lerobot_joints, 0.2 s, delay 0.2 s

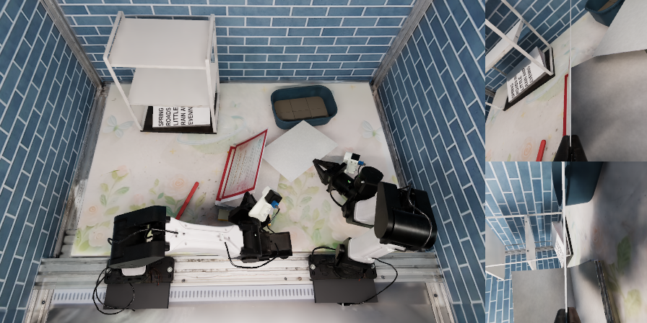R joints -14 91 10 62 -51 76, 316 -253 104, 77 60 -21, -17 -12 -98, 1. L joints -86 105 67 -44 -70 -43, 182 -19 156, 94 2 -34, -20 -79 -58, 2. Camera -123 17 963, 46 -3 -89, -2 -100 2
{"right_j1.pos": -14.0, "right_j2.pos": 90.7, "right_j3.pos": 10.1, "right_j4.pos": 61.5, "right_j5.pos": -51.0, "right_j6.pos": 75.6, "right_grip.pos": 1, "left_j1.pos": -85.8, "left_j2.pos": 104.6, "left_j3.pos": 67.1, "left_j4.pos": -43.9, "left_j5.pos": -69.8, "left_j6.pos": -42.7, "left_grip.pos": 2}

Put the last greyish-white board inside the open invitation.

{"right_j1.pos": -15.6, "right_j2.pos": 86.4, "right_j3.pos": 11.2, "right_j4.pos": 43.7, "right_j5.pos": -71.7, "right_j6.pos": 55.7, "right_grip.pos": 0, "left_j1.pos": -85.8, "left_j2.pos": 104.6, "left_j3.pos": 67.1, "left_j4.pos": -43.9, "left_j5.pos": -69.8, "left_j6.pos": -42.7, "left_grip.pos": 0}
